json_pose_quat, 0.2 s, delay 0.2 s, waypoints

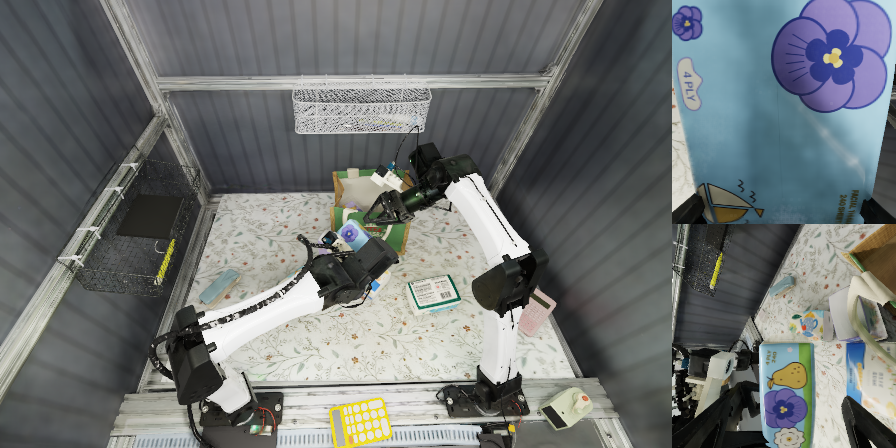R 362 -39 299, -9 83 -56, 51 -45 -74, 83. L 269 -15 239, 67 -27 -69, 38 -68 63, 86. Camera -124 68 881, 63 -1 -77, -3 -100 -1
{"right": {"position": [0.362, -0.039, 0.299], "rotation": [0.462, -0.846, -0.252, -0.086], "gripper": 0.083}, "left": {"position": [0.269, -0.015, 0.239], "rotation": [0.260, 0.868, 0.306, 0.293], "gripper": 0.086}}

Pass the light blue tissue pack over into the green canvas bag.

{"right": {"position": [0.362, -0.041, 0.301], "rotation": [0.459, -0.847, -0.256, -0.084], "gripper": 0.084}, "left": {"position": [0.270, -0.015, 0.243], "rotation": [0.266, 0.863, 0.311, 0.297], "gripper": 0.045}}
